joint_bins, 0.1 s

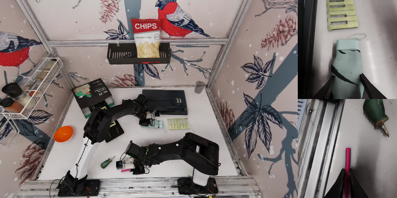R joints 70 98 45 -12 -15 -27, 88 45 17, -9 48 -87, 98 18 0, 10. L joints -36 138 108 -40 31 54, 378 -75 20, -7 -57 -82, -100 10 2, 41. Camera -131 -52 874, 65 -1 -76, -2 -100 0

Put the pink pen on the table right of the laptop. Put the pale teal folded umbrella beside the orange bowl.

128 123 131 119 128 128 5 127 118 120 130 124 117 79
